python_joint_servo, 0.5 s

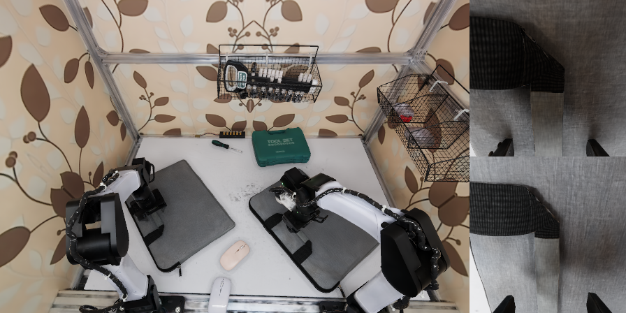R joints 31 94 65 -58 1 -6, 252 -156 78, 4 1 -100, 59 -80 2, 56. L joints 10 99 64 -55 0 -27, 292 356 55, 0 0 -100, 60 -80 0, 56. Camera -100 30 853, 64 4 -76, 3 -100 -2
right.servo_j([0.533, 1.646, 1.129, -1.013, 0.020, -0.102])
right.gripper.move(0.056)
left.servo_j([0.171, 1.725, 1.121, -0.965, -0.001, -0.464])
left.gripper.move(0.056)

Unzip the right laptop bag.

right.servo_j([0.541, 1.695, 1.058, -0.937, 0.010, -0.102])
right.gripper.move(0.055)
left.servo_j([0.174, 1.740, 1.101, -0.947, 0.000, -0.474])
left.gripper.move(0.055)
